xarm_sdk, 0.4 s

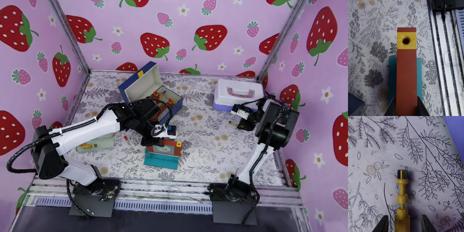R 358 -395 27, 21 34 -92, 85 -52 0, 39. L 155 15 183, -6 -53 -85, -99 11 0, 20. Camera -194 -42 911, 56 1 -83, 4 -100 1
right.set_servo_cartesian([358.3, -394.8, 26.8, -180.0, -23.4, 58.7])
right.set_gripper_position(356)
left.set_servo_cartesian([155.5, 15.1, 183.3, 179.7, -32.3, -96.1])
left.set_gripper_position(183)

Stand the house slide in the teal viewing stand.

right.set_servo_cartesian([357.0, -392.2, 17.3, -179.8, -22.9, 58.3])
right.set_gripper_position(347)
left.set_servo_cartesian([155.7, 15.9, 186.1, 180.4, -32.6, -96.4])
left.set_gripper_position(0)
